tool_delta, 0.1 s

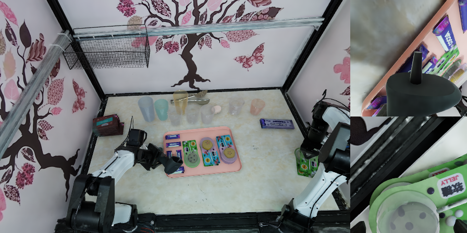R 585 823 411, 18 96 -19, -67 -2 -74, 89. L -104 820 383, 57 78 26, 47 -57 68, 33. Camera 886, -4 79 61, 100 5 0

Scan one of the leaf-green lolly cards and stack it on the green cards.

R498506472501498493501 L500500500500500500467
